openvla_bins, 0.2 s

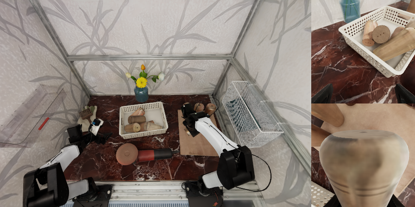R 235 159 825, 26 33 91, 51 75 -42, 59. L -325 174 840, 53 -23 81, 80 45 -40, 95. Camera 878, -1 -65 -76

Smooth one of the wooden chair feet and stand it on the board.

140 125 134 135 143 121 51 128 128 128 128 128 128 255
